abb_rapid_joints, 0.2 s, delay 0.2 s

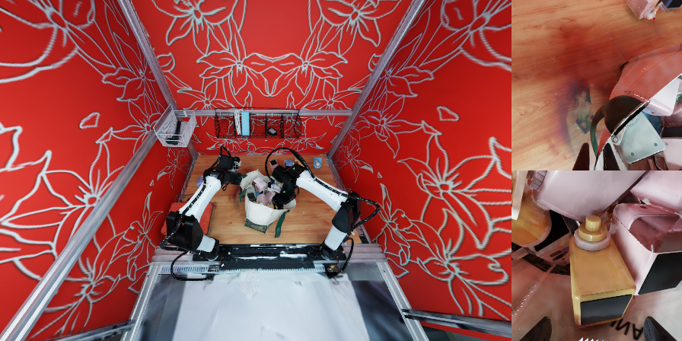R joints 42 102 94 -86 -16 2, 197 -60 165, -22 18 -96, 61 -74 -28, 73. L joints -15 82 74 -46 9 -1, 352 174 199, 50 -31 -81, -34 -93 14, 10. Camera -149 80 879, 64 -1 -77, -1 -100 1
T_ROB_R: MoveAbsJ [42.1,101.6,94.4,-85.7,-16.2,1.9], vmax, fine, tool0;
T_ROB_R: g_MoveTo 73.1;
T_ROB_L: MoveAbsJ [-14.7,82.1,73.6,-45.9,8.8,-0.6], vmax, fine, tool0;
T_ROB_L: g_MoveTo 10.2;

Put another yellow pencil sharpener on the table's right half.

T_ROB_R: MoveAbsJ [43.6,106.9,92.9,-84.4,-16.3,3.4], vmax, fine, tool0;
T_ROB_R: g_MoveTo 72.8;
T_ROB_L: MoveAbsJ [-14.5,82.0,73.4,-45.9,8.3,-1.0], vmax, fine, tool0;
T_ROB_L: g_MoveTo 0.0;
